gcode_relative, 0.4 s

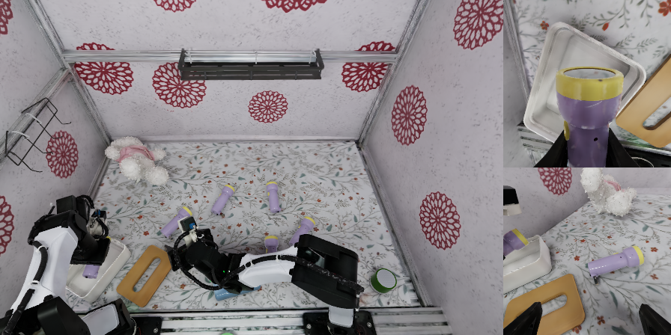R 216 151 125, 65 66 -38, 63 -74 -22, 90. L 174 400 110, 8 17 -98, -1 -99 -17, 36. Camera -139 -42 887, 64 -2 -77, -3 -100 1

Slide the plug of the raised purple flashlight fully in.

T1 G91 G1 X0.2 Y0.3 Z-0.2 A0.2 B0.2 C-0.1 S89.9
T2 G91 G1 X-11.5 Y18.7 Z0.7 A3.2 B-2.3 C-16.5 S17.9
